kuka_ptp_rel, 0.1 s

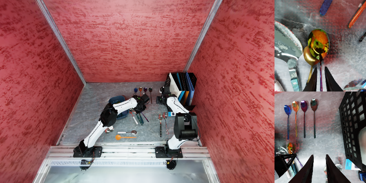R joints 2 93 66 -34 -7 7, 396 -267 125, 48 12 -87, 0 -99 -14, 29. L joints -49 144 124 -58 -2 -83, 351 -100 20, 17 -14 -98, 53 -82 21, 17. Camera -131 -58 901, 64 -1 -77, 0 -100 1

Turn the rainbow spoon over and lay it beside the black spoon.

R: GRIP(29.5)
L: PTP_REL {A1 -0.01, A2 -0.04, A3 -0.13, A4 0.12, A5 -0.01, A6 -0.02}
L: GRIP(15.6)
